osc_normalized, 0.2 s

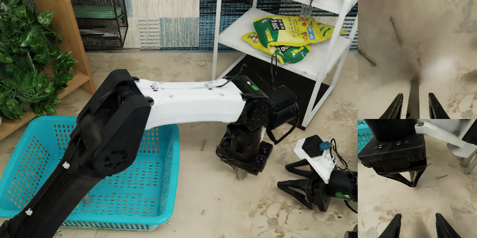R 209 -217 60, 45 79 -42, 87 -50 0, 49. L 246 -125 43, 15 -8 -99, -48 -88 0, 37. Camera -244 0 713, 69 2 -72, 2 -100 -2

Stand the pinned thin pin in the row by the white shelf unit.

[0.000, 0.000, 0.000, -0.004, 0.001, -0.003, -0.06, -0.001, -0.005, 0.048, 0.000, 0.004, 0.000, 0.19]
